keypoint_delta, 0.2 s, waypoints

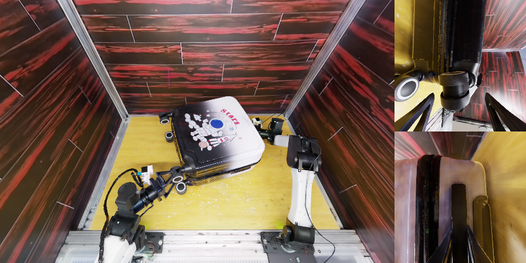R 276 728 590, -96 8 27, 9 100 0, 23. L -106 624 254, 73 17 66, 14 -99 9, 91. Camera 797, -1 78 63, 100 1 0

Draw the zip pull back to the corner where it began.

R506498499505529511502483509 L529485499487499516482507513
